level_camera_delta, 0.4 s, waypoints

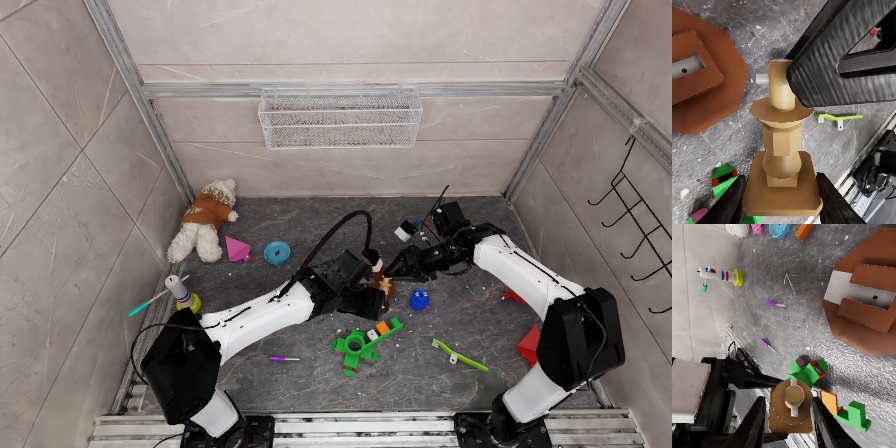R 138 710 431, -79 62 -1, 60 77 23, 34. L 96 743 368, 60 77 22, 75 -45 -48, 50. Camera 897, 0 77 64, 100 0 0

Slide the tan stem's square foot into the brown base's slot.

R491512501498501500499 L500500500500500500486
